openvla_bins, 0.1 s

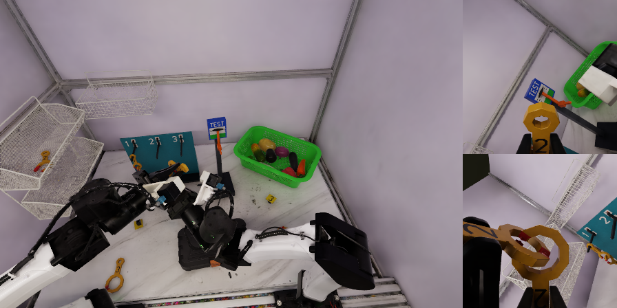R -162 84 589, -63 -70 33, 26 21 94, 12. L -137 41 552, 64 -55 53, 45 83 32, 12. Camera 822, -1 -70 -72

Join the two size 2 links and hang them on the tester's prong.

128 128 128 128 128 128 0 128 128 128 128 128 128 0
